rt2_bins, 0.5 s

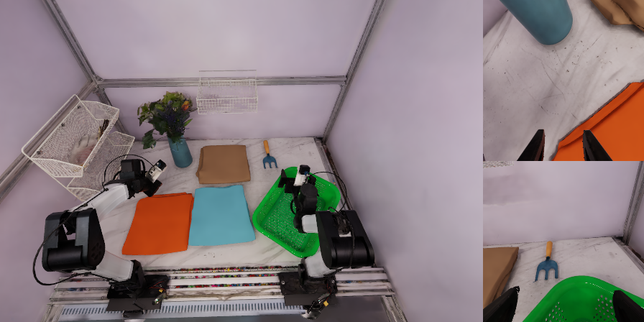R 388 -303 160, 100 -2 -9, -2 -100 -9, 92. L 392 309 106, 63 -11 -77, -54 -78 -33, 37. Camera -137 -67 864, 65 -1 -76, -2 -100 0

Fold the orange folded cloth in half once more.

0 128 128 128 128 128 128 1 127 121 133 150 171 79 156
